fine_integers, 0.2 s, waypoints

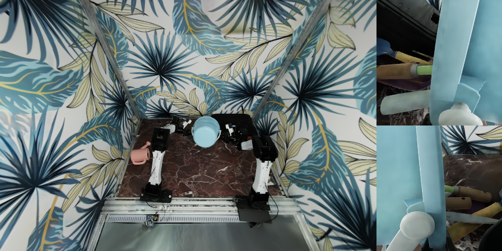R 445 -121 105, 25 97 -8, 81 -25 -53, 12. L 471 80 89, -4 -98 -18, -81 -8 58, 11. Camera -133 90 914, 64 4 -77, 6 -100 0
44467,-12061,10496,-16144,-6457,-9488,1216,47133,8040,8860,15909,-8411,6494,1144

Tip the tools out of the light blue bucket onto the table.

44084,-11486,9421,-17035,-4593,-7907,0,47424,8359,9486,16831,-7026,5038,0
